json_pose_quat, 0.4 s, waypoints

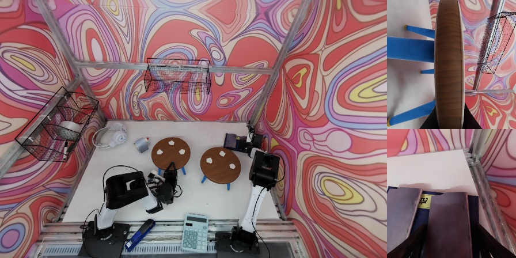R 582 -426 31, 77 -1 -64, -4 -100 -3, 76. L 313 38 125, 100 3 0, 0 0 100, 20. Camera -117 -80 915, 67 2 -74, 7 -100 4
{"right": {"position": [0.582, -0.426, 0.031], "rotation": [0.007, -0.905, 0.024, -0.425], "gripper": 0.076}, "left": {"position": [0.313, 0.038, 0.125], "rotation": [0.493, 0.493, 0.507, 0.508], "gripper": 0.020}}

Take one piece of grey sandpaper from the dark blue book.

{"right": {"position": [0.581, -0.428, 0.030], "rotation": [0.004, -0.908, 0.030, -0.418], "gripper": 0.062}, "left": {"rotation": [0.488, 0.498, 0.505, 0.509], "gripper": 0.000}}
